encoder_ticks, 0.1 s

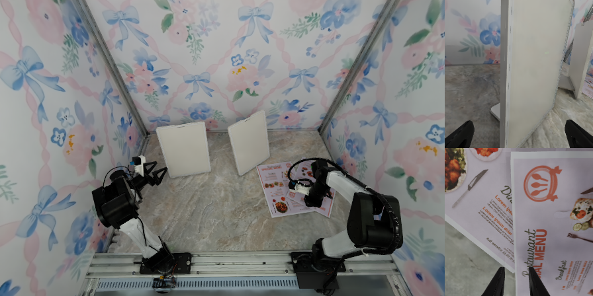R joints -6 88 51 -54 0 -65, 236 -335 43, -2 0 -100, 85 -53 -2, 24. L joints 35 109 41 52 74 -1, 394 383 130, 77 -64 -7, -60 -74 30, 92. Camera -116 64 885, 64 1 -77, -1 -100 -2
1976,3046,2628,1430,2052,1307,24,2450,3292,2510,2644,2894,2035,92

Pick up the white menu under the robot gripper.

1976,3048,2612,1452,2052,1307,24,2450,3292,2510,2639,2892,2036,92
